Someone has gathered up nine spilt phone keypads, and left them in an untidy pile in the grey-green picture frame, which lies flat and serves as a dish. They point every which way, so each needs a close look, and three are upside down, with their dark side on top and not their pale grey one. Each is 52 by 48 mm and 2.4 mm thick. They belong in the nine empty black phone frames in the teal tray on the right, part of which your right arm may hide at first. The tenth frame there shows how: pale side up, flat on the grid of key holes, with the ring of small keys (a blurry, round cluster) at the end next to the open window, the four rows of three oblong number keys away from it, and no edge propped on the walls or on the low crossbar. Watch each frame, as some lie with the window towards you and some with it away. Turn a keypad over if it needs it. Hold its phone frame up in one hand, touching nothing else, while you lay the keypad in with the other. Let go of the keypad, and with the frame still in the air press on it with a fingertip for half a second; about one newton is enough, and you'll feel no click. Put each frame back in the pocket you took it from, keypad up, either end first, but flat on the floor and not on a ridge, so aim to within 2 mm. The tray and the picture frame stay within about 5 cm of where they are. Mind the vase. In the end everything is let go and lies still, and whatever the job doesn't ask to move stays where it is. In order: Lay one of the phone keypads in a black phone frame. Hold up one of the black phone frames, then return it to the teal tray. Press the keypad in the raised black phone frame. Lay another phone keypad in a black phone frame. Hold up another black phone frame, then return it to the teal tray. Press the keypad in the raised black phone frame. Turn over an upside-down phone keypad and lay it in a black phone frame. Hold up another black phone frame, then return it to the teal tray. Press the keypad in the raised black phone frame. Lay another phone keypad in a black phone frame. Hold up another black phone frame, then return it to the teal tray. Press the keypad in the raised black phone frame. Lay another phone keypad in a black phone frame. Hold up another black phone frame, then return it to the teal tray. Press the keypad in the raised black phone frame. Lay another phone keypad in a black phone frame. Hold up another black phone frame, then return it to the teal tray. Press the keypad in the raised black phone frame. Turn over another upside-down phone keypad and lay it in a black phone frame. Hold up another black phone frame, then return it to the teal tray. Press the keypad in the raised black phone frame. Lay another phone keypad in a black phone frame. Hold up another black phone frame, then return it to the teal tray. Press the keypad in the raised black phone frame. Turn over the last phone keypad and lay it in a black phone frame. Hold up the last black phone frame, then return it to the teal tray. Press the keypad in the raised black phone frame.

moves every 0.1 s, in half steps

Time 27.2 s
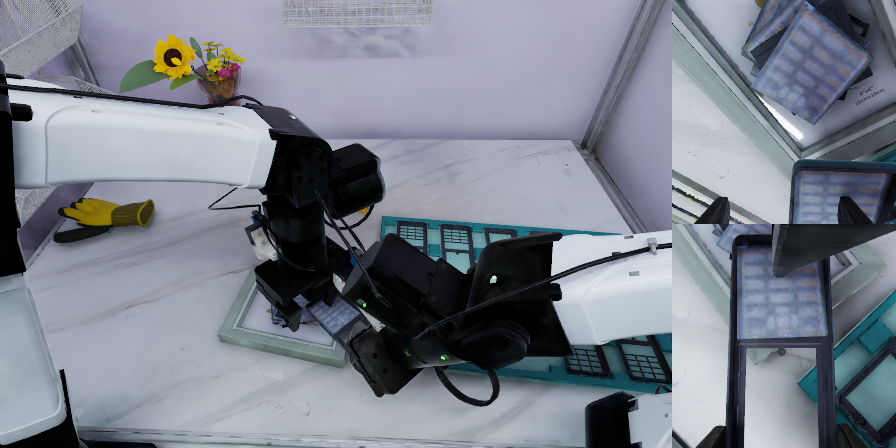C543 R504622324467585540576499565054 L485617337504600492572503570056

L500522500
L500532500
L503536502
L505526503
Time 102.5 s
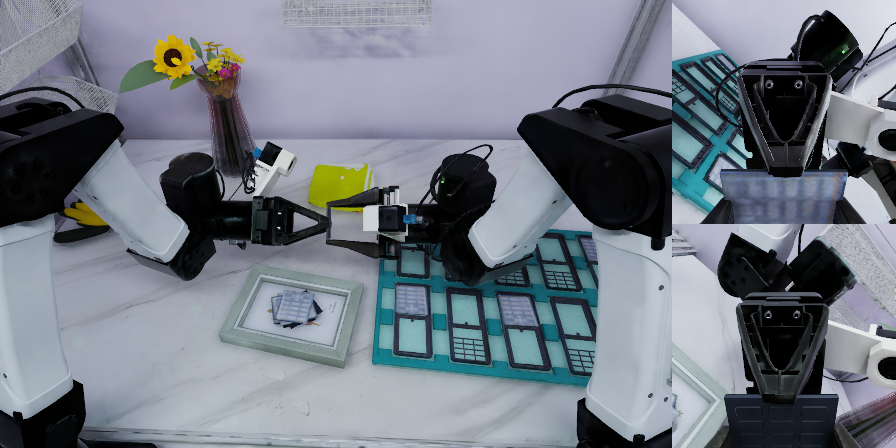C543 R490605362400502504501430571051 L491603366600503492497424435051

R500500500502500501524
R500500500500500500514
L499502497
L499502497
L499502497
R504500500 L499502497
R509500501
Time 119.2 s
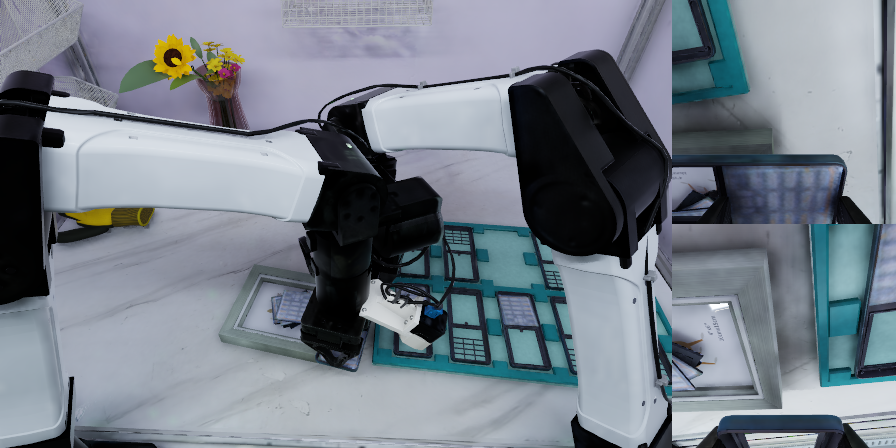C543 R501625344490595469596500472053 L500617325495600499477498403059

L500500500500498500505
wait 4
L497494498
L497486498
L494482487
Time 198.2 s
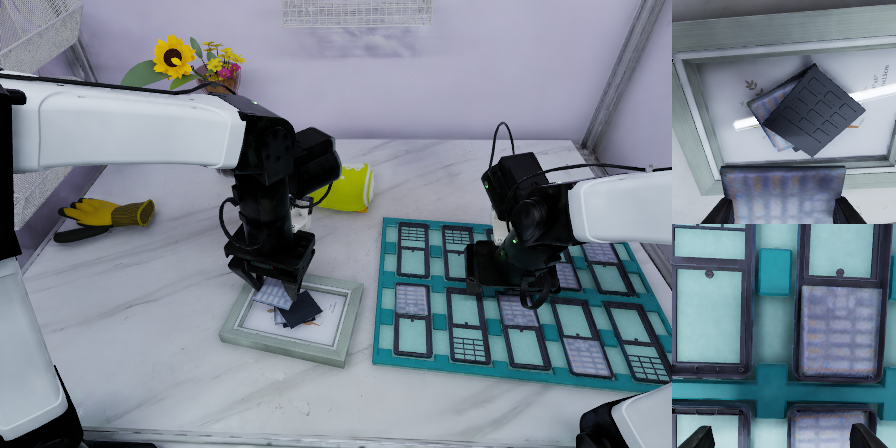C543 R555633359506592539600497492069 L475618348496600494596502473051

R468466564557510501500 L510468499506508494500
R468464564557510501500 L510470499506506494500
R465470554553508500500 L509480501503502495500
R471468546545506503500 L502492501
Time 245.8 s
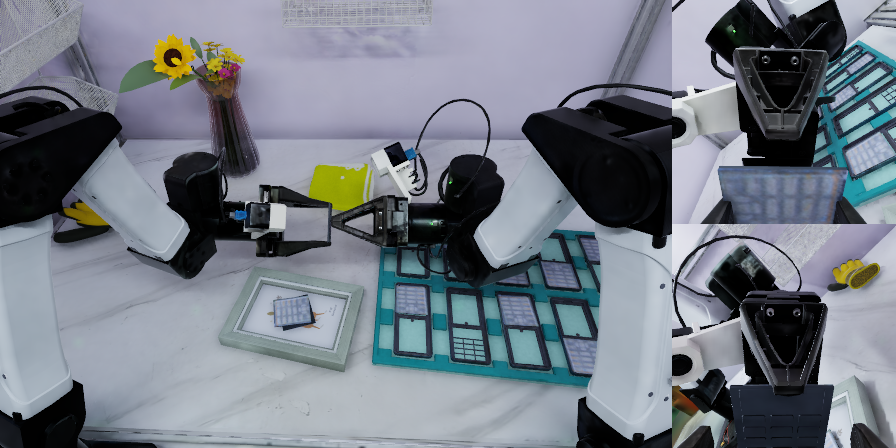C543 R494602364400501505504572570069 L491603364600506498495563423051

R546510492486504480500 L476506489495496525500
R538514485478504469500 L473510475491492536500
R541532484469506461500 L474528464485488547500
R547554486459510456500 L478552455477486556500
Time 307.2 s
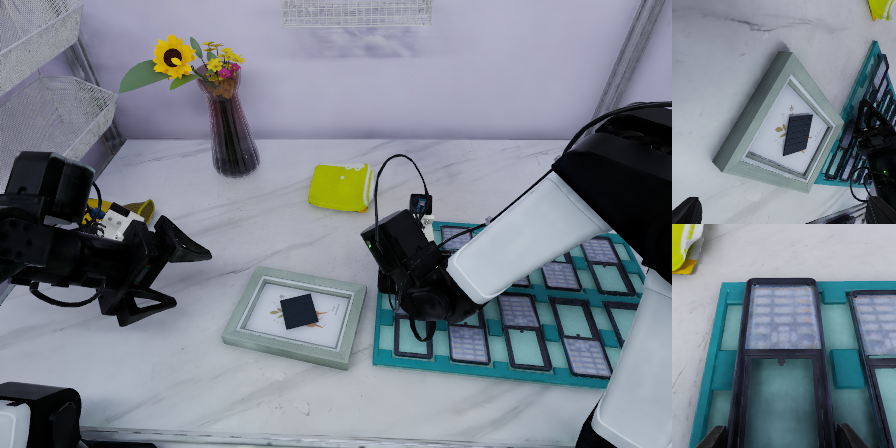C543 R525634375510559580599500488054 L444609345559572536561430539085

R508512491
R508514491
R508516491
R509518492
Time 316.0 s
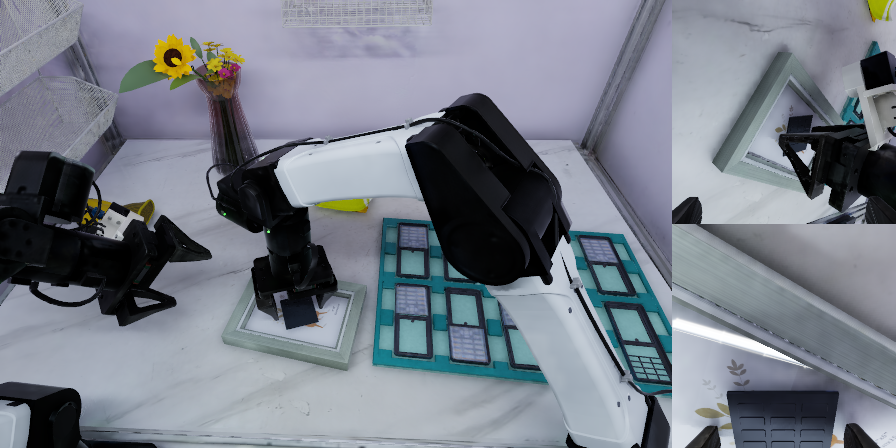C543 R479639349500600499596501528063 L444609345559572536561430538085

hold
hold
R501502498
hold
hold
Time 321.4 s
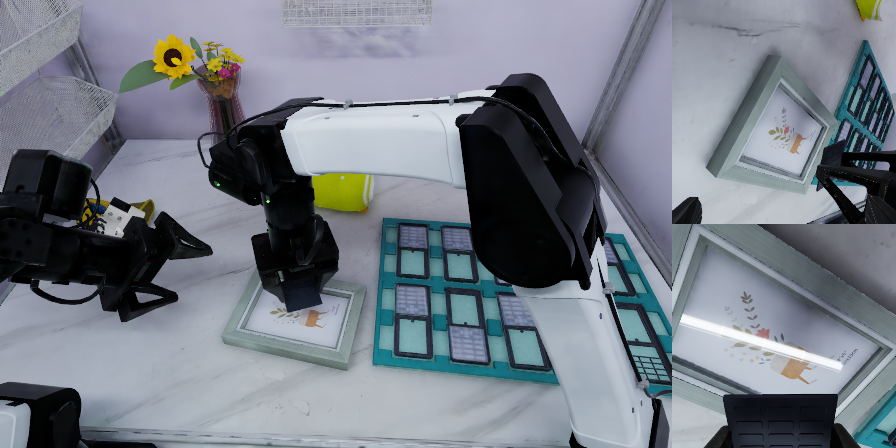C543 R482624346500600500595500531047 L445607346562569538561427533085

R501478514532470521500 L537502519527530481500
R491462525540464527500 L550504522529536477500
R488462530543460529500 L557496528533540475500
R490468529546458529500 L563490531538540474500
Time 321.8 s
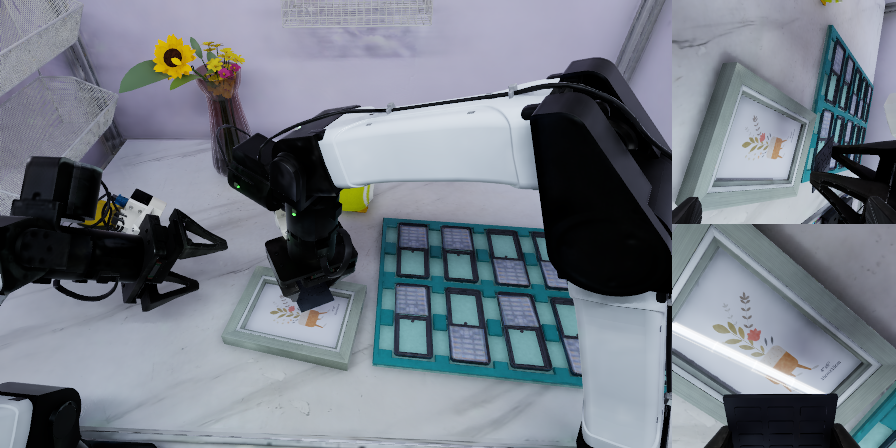C543 R485622346490599514589502545047 L450608351573558536557419515085

R491470532546458529500 L567486532542542471500
R489468535548458530500 L571480529545544470500
R484464539548458530500 L570478531546544471500
R484462539549458531500 L569476528547542470500
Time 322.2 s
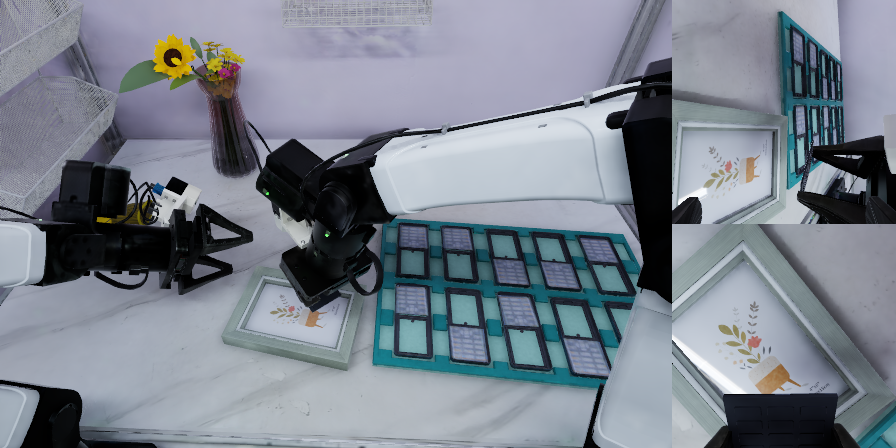C543 R486621347476593528578501563047 L460608357586543529547412491085

R485460542548458532500 L567476524549542471500
R486458540548458532500 L566474522550542469500
R481454537550456533500 L567472520550544469500
R478452534549454535500 L567468520550544469500
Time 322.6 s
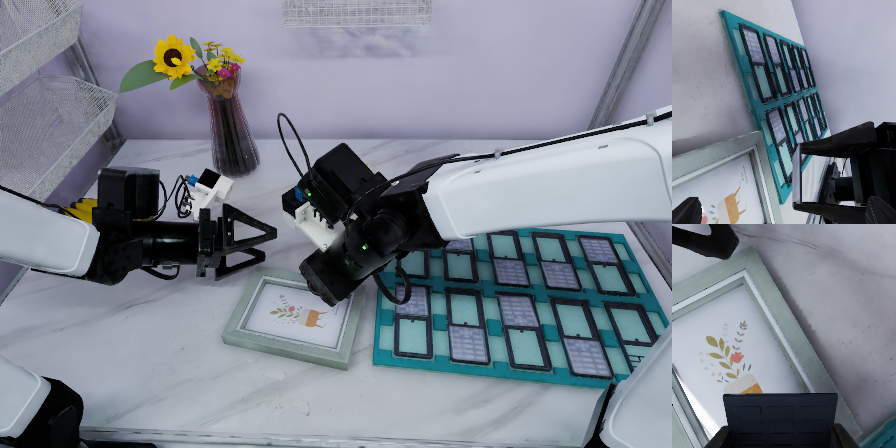C543 R489620351462584539566495575047 L470610362594528518532410469085

R476450530549452535500 L566460522553544468500
R477446528549452535500 L560456516550540469500
R475442527551452536500 L552462507547538470500
R477440524551450536500 L540470495541536473500
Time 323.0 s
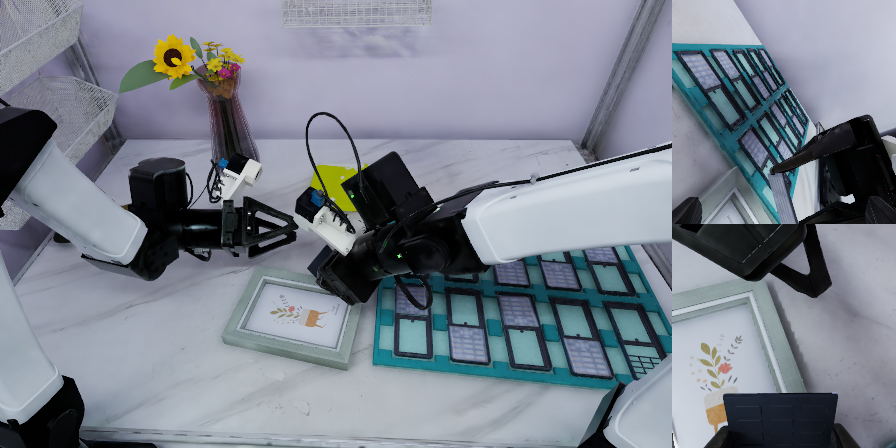C543 R491619355446572544552488585047 L479607367599512504512416447085

R477440524553450537500 L531476490536534477500
R477438519554450535500 L517480487526524483500
R477436517555448536500 L507484483518516489500
R478434515555448536500 L503492483508510493500
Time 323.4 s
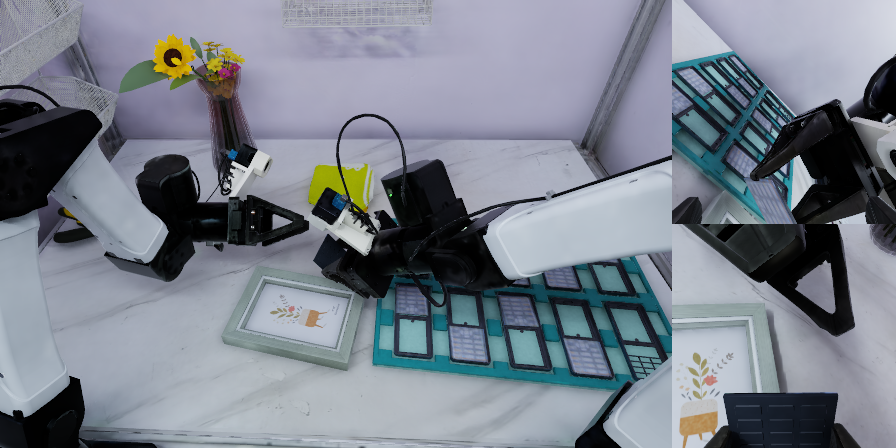C543 R491616358429556544538477590047 L482604367600504495500424435085

R481438512555448536500 L502500485504506498500
R484446507553448533500 L502506489
R485450503553446533500 L502510489
R486448501554446531500 L501512491
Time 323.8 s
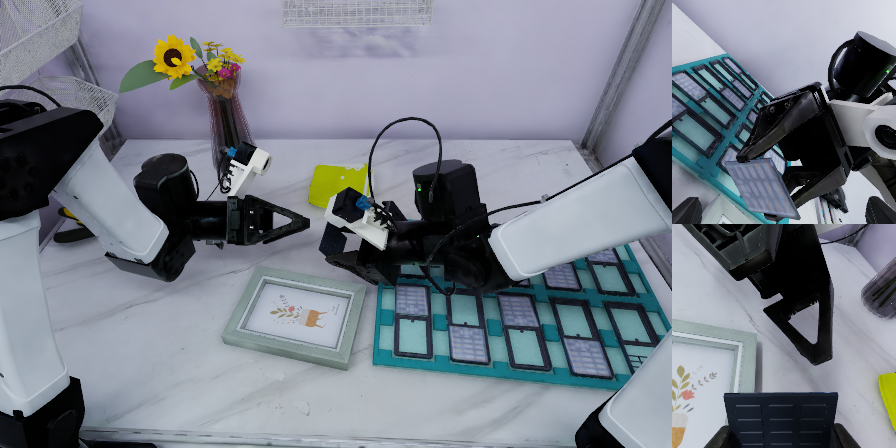C543 R492613362416538538524464590047 L482603367600503494498425434085

R489448498555446532500 L500510493
R490452490543458525500 L499508495
R490452490543460525500 L499506495
R490450490543460525500 L499504497
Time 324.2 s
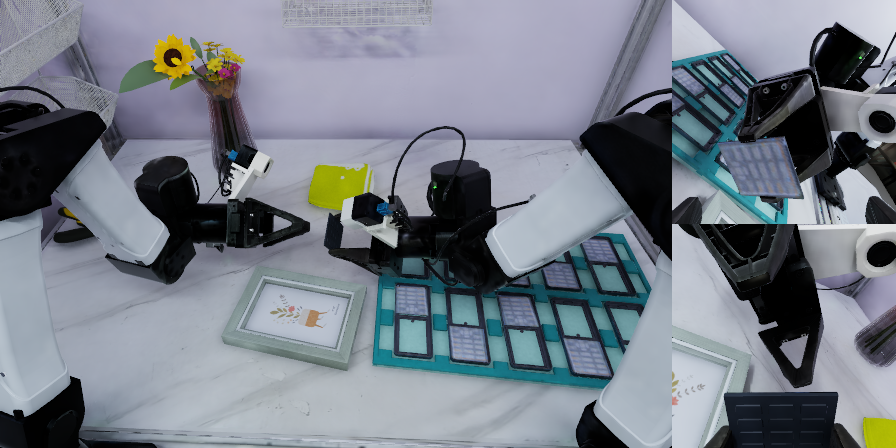C543 R492611363407524528514452587047 L482604366600503493498424434085

R494458494538464522500
R494458499541464521500
R491452499544462523500
R489458496544462523500
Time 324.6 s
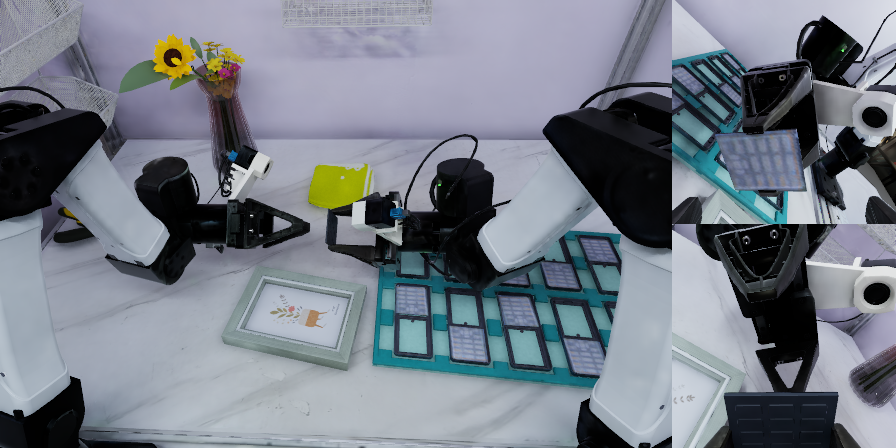C543 R491609364402513517507442581047 L482604366600503493498424435085

R489466491543464522500
R492468486534472517500
R496470486525480512500
R501472487518486508500
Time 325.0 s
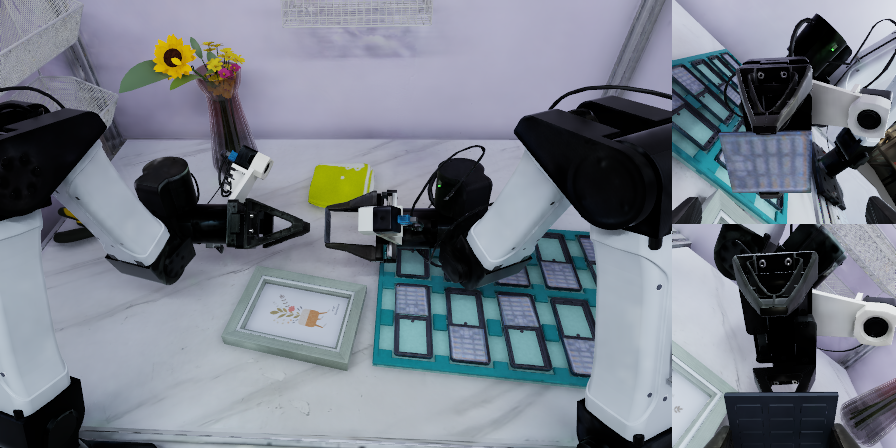C543 R490607363400505508503433574047 L482604366600503493498424435085

R502478492513490505500
R501484494510494503500
R502486497509494505500
R501488498507496504500
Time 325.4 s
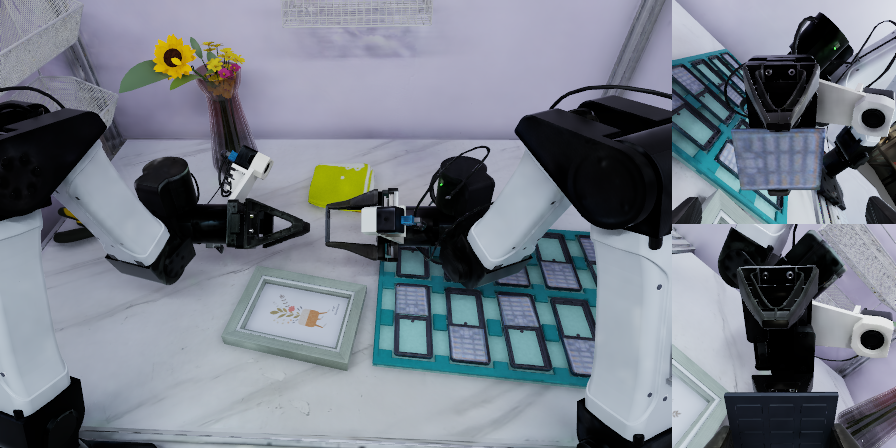C543 R490605363400503505502431572047 L482604366600503493498424435085

R500490500505498503500
hold
hold
R500504500
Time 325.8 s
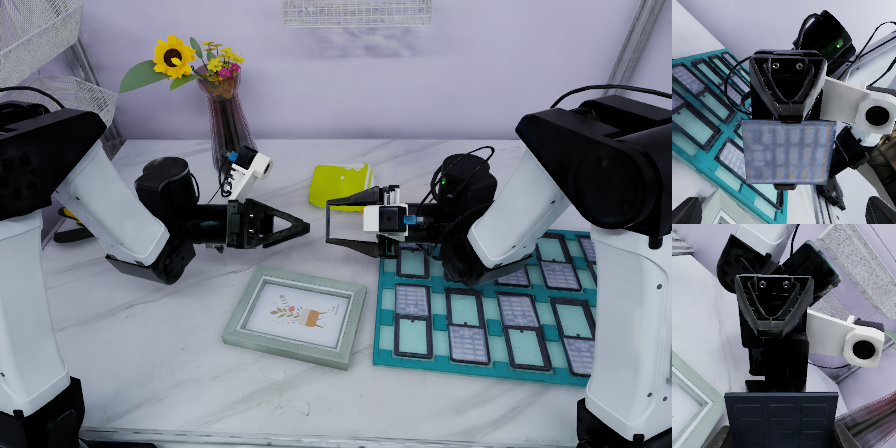C543 R490604362400501504502429570047 L482604366600503493498424435085

R500504500
R500504500
R500504500
R500504500
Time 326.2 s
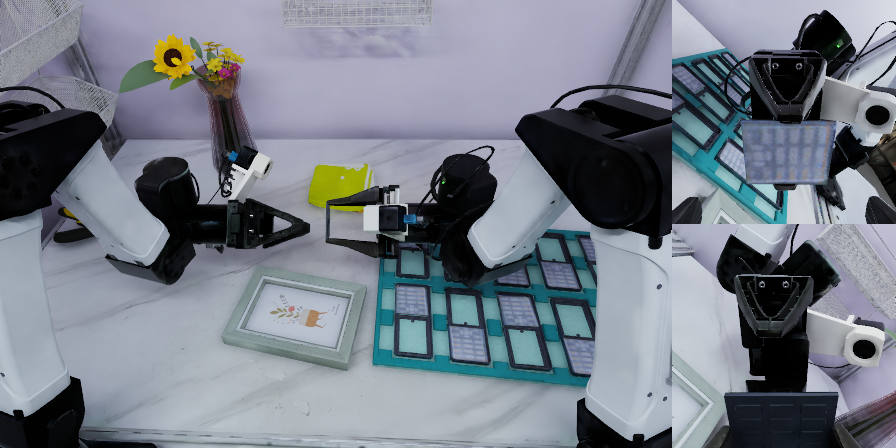C543 R490604362400501504502429571047 L482604366600503493498424435085

R500504500
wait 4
L513498501
L525496501
L531494502
L524494507
L518492513
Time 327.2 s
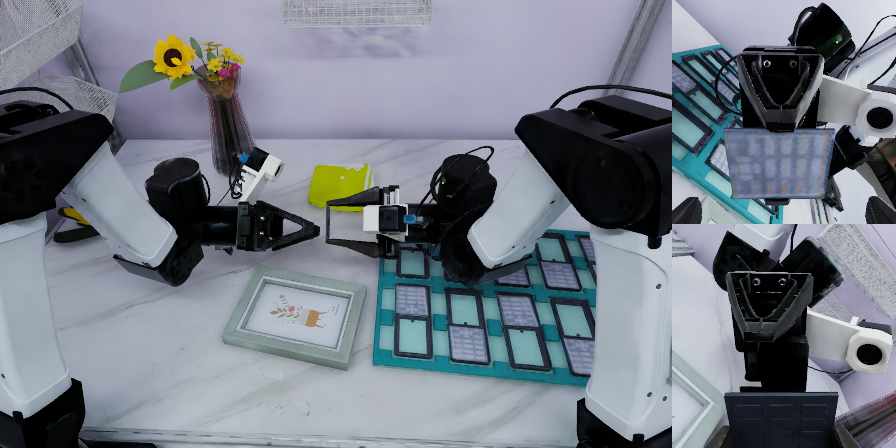C543 R490604362400501504502429571047 L486604364600503491497424435085

L517492514
L520492514
L521492512
L519494511
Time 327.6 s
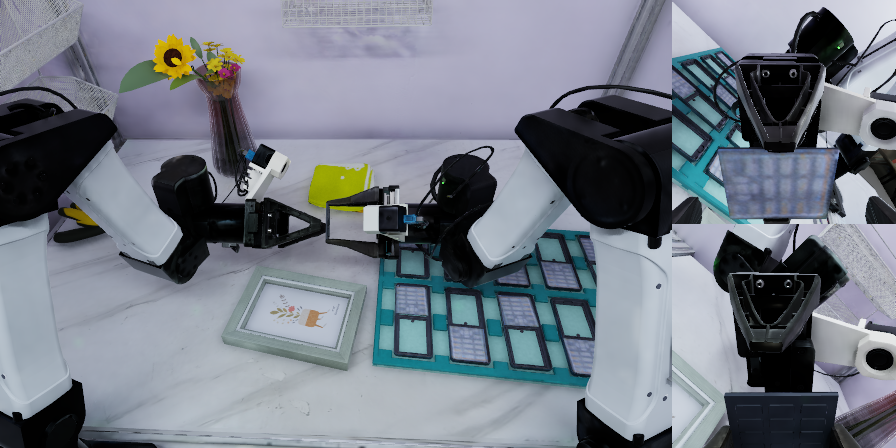C543 R490604362400501504502429571047 L489603365600503492497424435085

L519496511
L513498510
L507498511
L503498511
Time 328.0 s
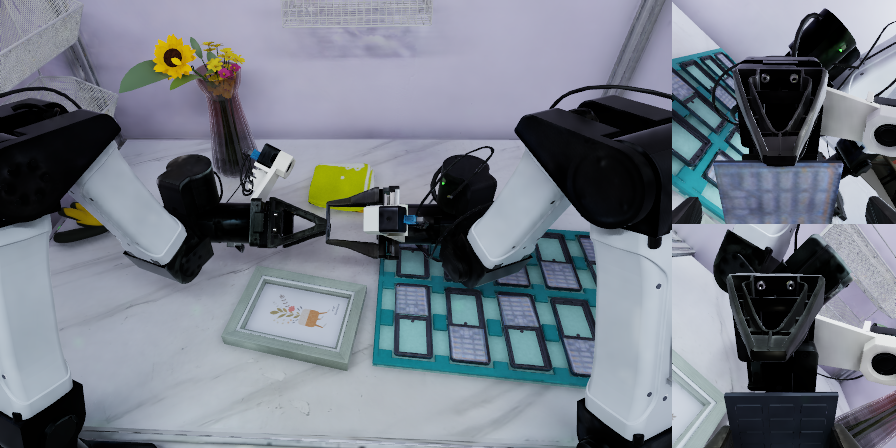C543 R490604362400502504502430571047 L490603365600504492498424435085

L504498509
L504496509
L504496509
L502496508
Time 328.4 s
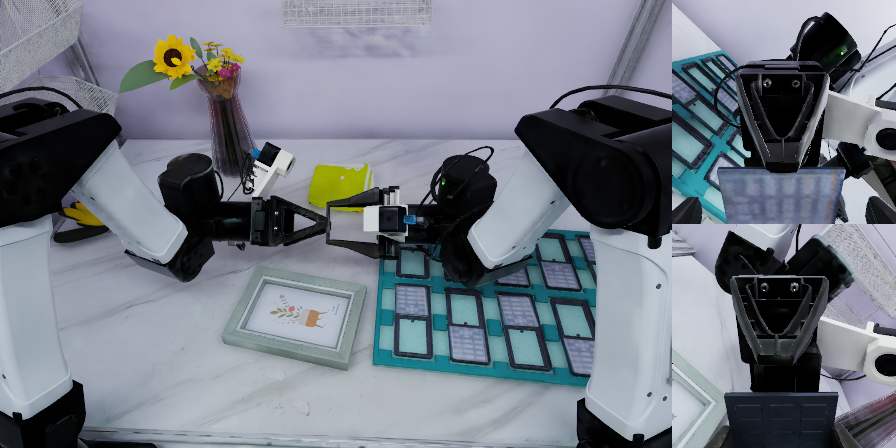C543 R490605362400502504502430571047 L491603366600503492498424435085

L501498505
hold
hold
hold
hold
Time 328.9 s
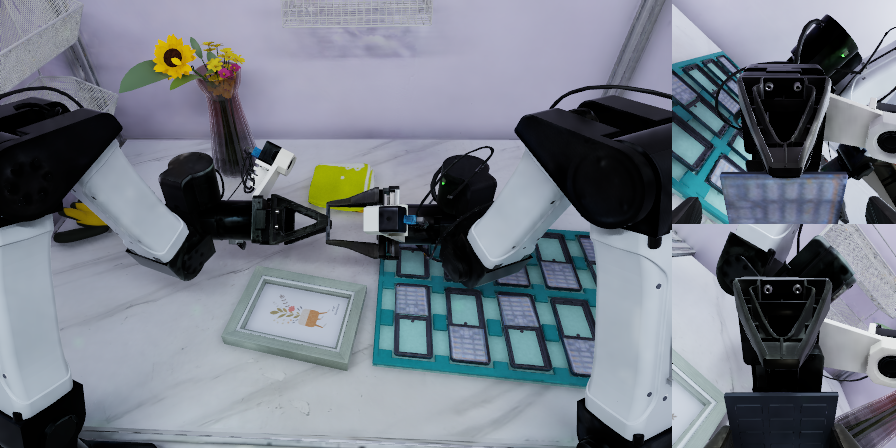C543 R490605362400502504502430571047 L491603366600503493498424435085

L500500500500502500462
L500500500500502500462
L500500500500502500480
hold
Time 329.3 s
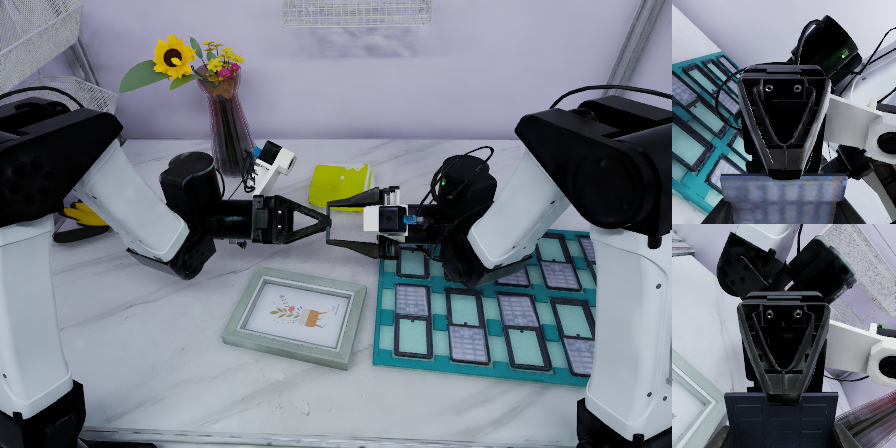C543 R490605362400502505502430571047 L491603366600503492498424435051

hold
hold
L498500499500500500507
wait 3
R500500500500500500523
R500500500500500500523
R500500500500500500514
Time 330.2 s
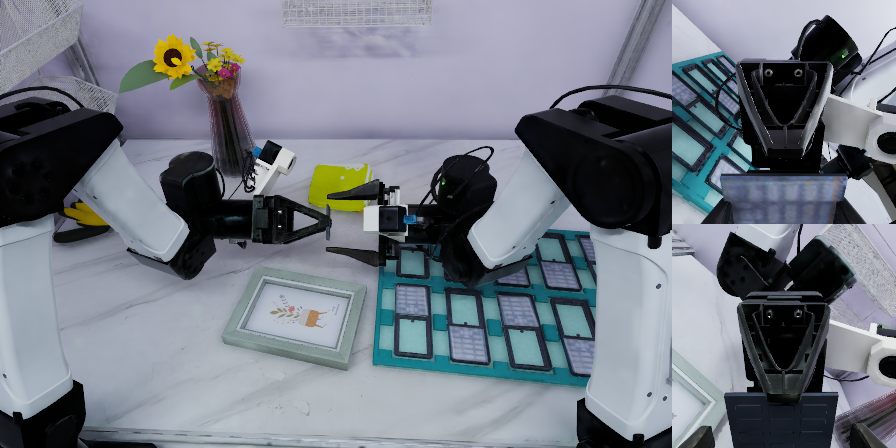C543 R490605362400502505502430571069 L491603366600503492498424435051

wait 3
R504500500
R507500500
R527500497 L494500499
R548498497 L489500498
R553496496493506496500 L483502493502502513500
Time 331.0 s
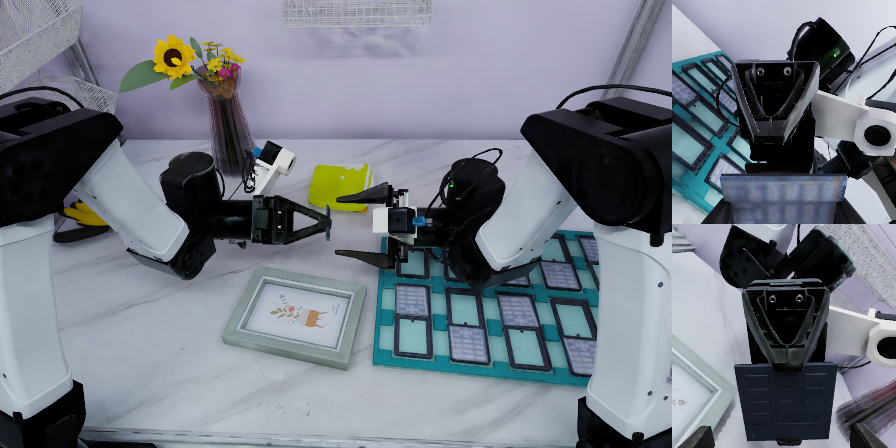C543 R495607363400503507503432574069 L491603366600504492498424435051

R547488495488512493500 L476504489504502525500
R544484488480516491500 L475500476509502537500
R549488491475522488500 L476502465510504543500
R557504493467528486500 L481516457508506551500
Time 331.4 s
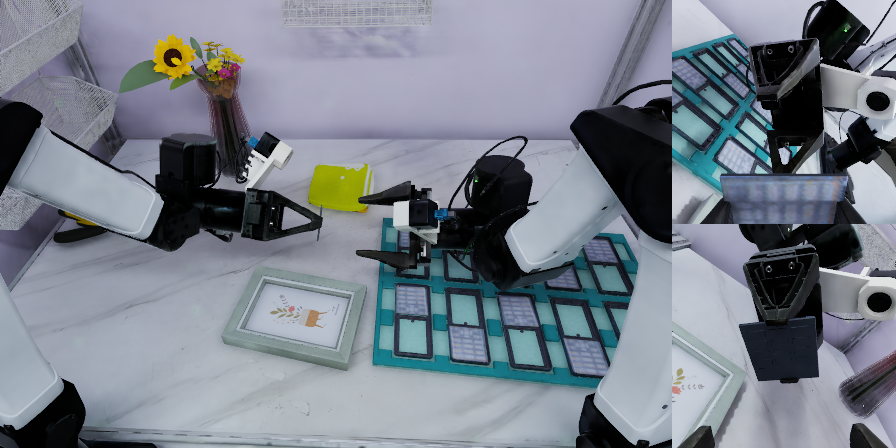C543 R502605361401508514506440580069 L488600364598519492508428431051

R565514498463532484500 L483534446502504557500
R567520495460534482500 L483538437501504563500
R568522493460532482500 L483534430501506563500
R569524489458532481500 L482526434505506563500
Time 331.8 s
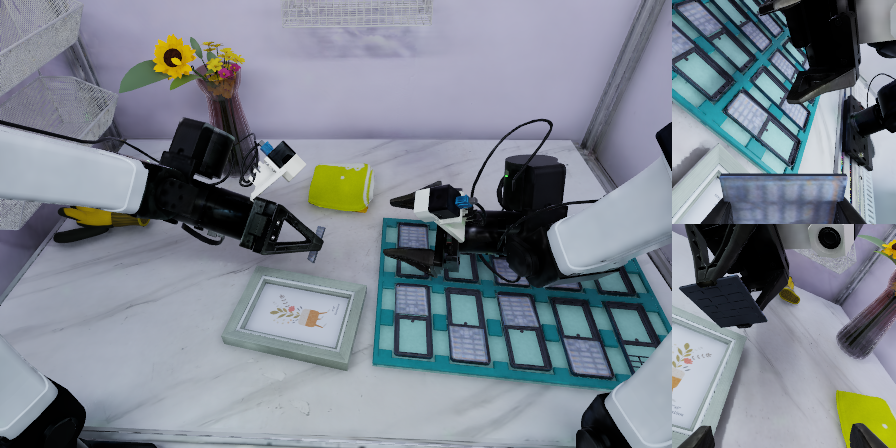C543 R513606362406520529517454587069 L488603356589545490526433430051

R570528487455532481500 L482520439506504561500
R570530483454532480500 L481518441507504560500
R569532480454532480500 L482514443509504561500
R569530480454532480500 L480510447509502561500
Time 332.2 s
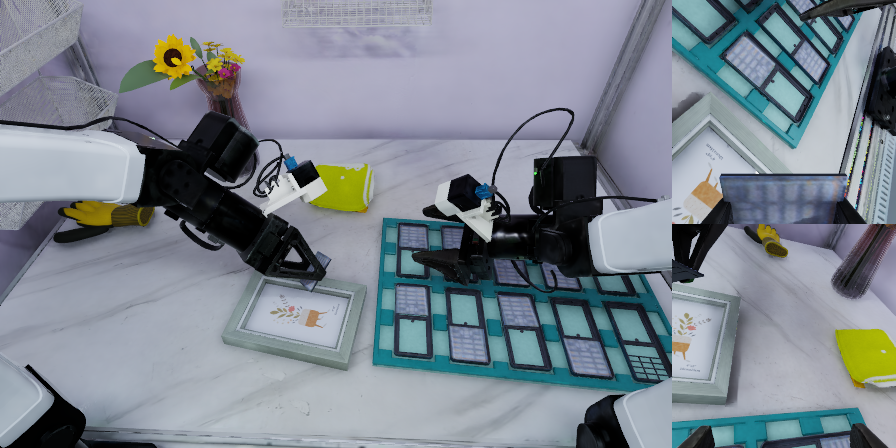C543 R524609360415535539530472591069 L488606346572568488540445427051

R568526482455530481500 L481506450510502559500
R568518486458530481500 L478504450510500559500
R568512486460530482500 L477504452510498559500
R567510483460530482500 L476502454510496559500
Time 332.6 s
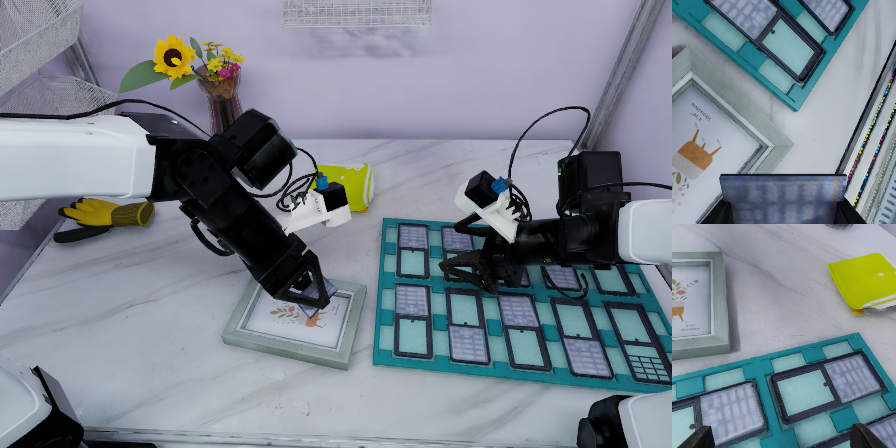C543 R535613359426552543545489589069 L489606337550586489549461422051

R568508482462530483500 L475504456510494559500
R568508482462530483500 L474508457509494561500
R568506482463528481500 L472514456507494564500
R568506482463528481500 L472514461508494562500
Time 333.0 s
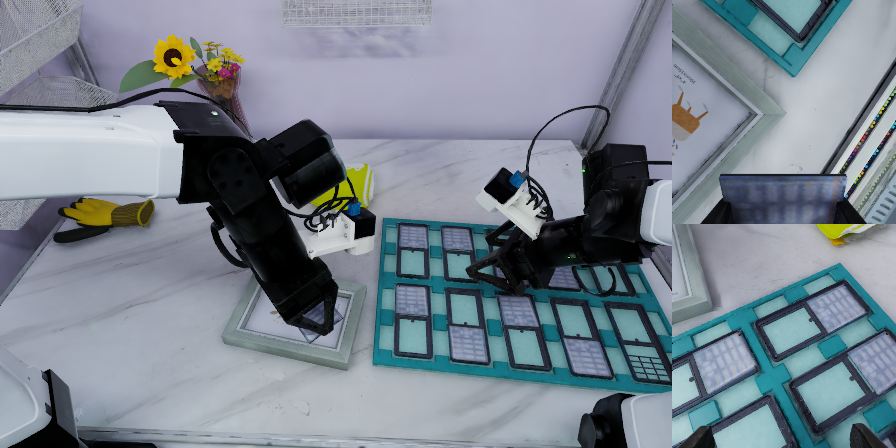C543 R546616358439567543559502581069 L491607329526596492554479419051

R570506483462528483500 L471508467508494558500
R569510480459530483500 L469504478509492553500
R570512478457530482500 L468500484509492549500
R569510477457530482500 L469498494507494536500
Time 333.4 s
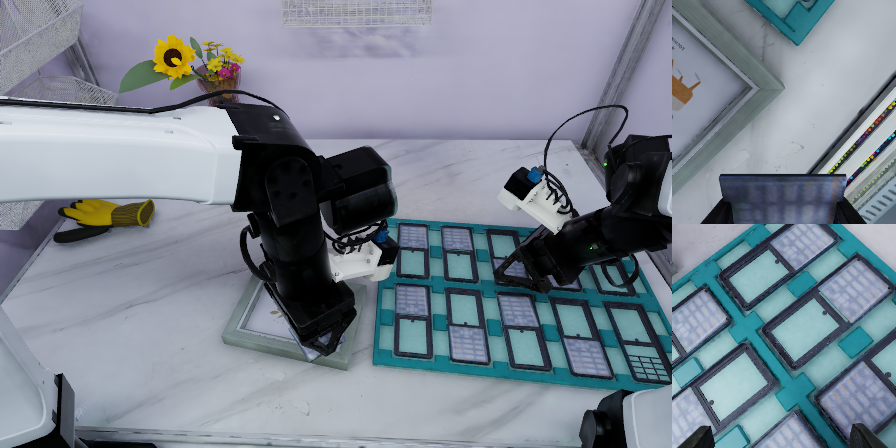C543 R557619356452580537571511570069 L492608324504600496557494418051

R570510478459532483500 L470496496505494524500
R570510478459534483500 L472494500503494515500
R570510475459534483500 L478492501503496511500
R570508478459534483500 L483492502502498508500
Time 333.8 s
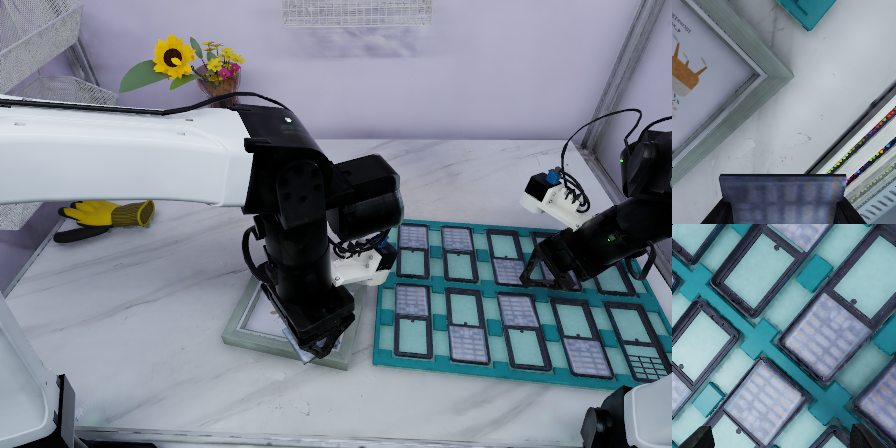C543 R568623354465590526583516554069 L490609324499600497559498419051

R570506478459534483500 L486492501502498508500
R570506478457534482500 L490494501501498505500
R571506476457534482500 L493496500
R571508476457534482500
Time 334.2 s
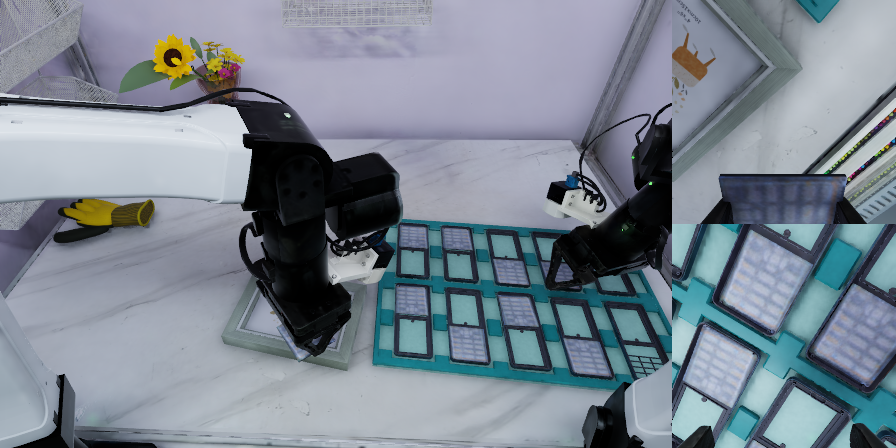C543 R580626353476596512592518536069 L488608324496600498559500420051

R571508474457536482500
R569508473457536482500
R569506473457534482500
R548498477470524488500
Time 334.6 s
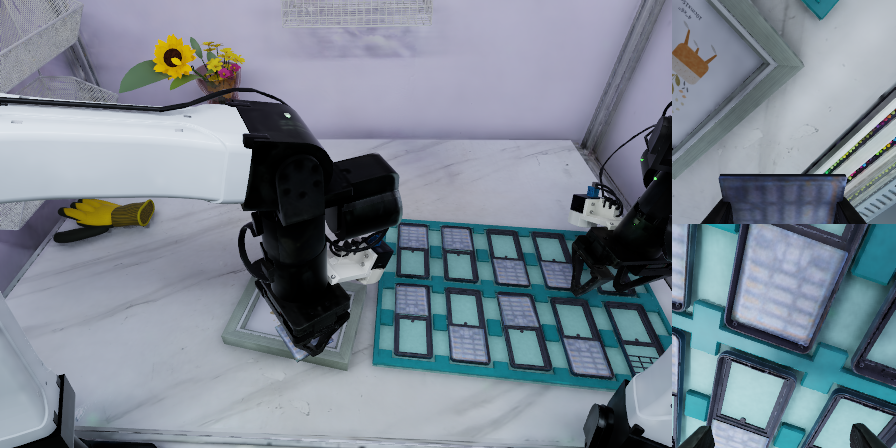C543 R591630351485599496597515516069 L488608324496600498560501420051

R542498478472522489500
R536496477474522490500
R539498481474522490500
R529496482479516493500
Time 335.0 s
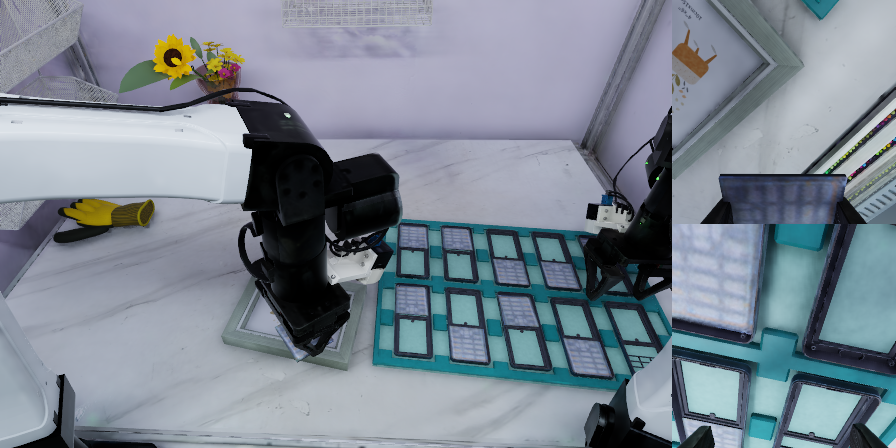C543 R597632349490598486599511505069 L488608324496600498560501420051

R523494483479514493500
R520492486481514494500
R521494487481514494500
R519494483481514494500
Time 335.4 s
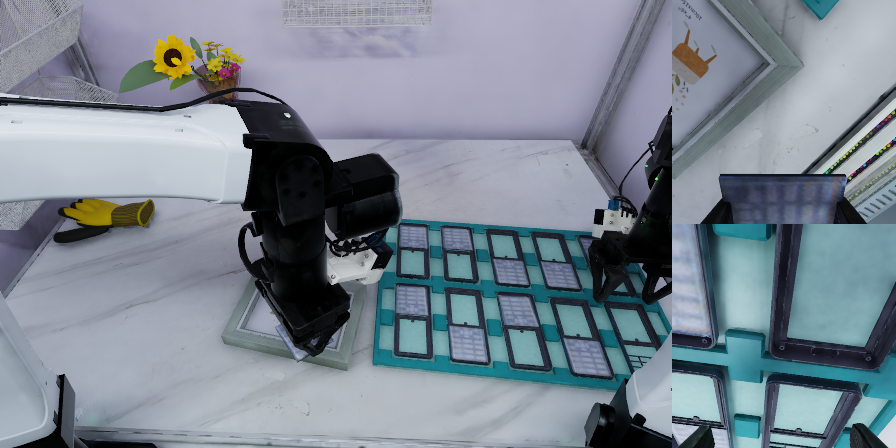C543 R600633348492597479600508498069 L488608324496600498560501420051

R513492485484512495500
R512492486482514495500
R512494486478516494500
R511496488480516495500
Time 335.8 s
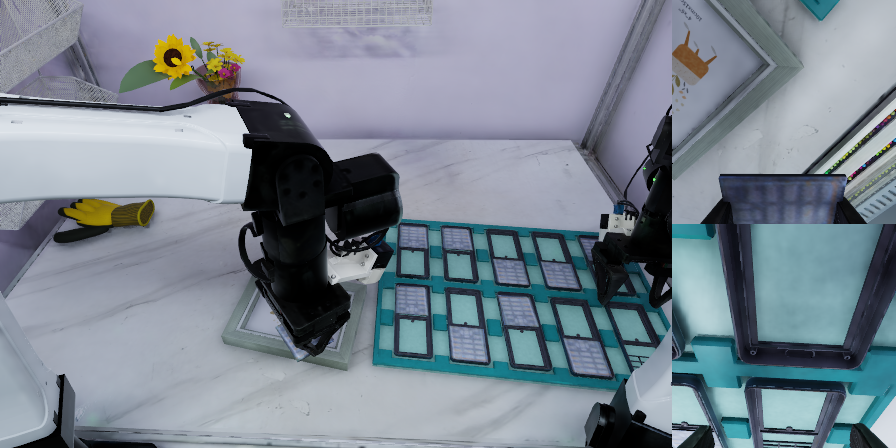C543 R602634348493596473600504491069 L488608324496600498560501420051

R506492485483510497500
R500488484489506498500
R500484488491504499500
R499484490493502500500
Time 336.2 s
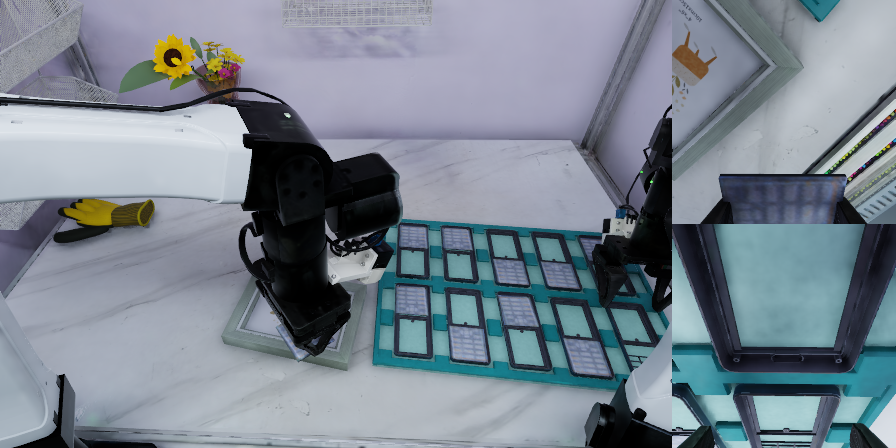C543 R603635347494595470599503488069 L488608324496600498560501420051

R499484490495502501500
R498486492
R500488493
R500490496
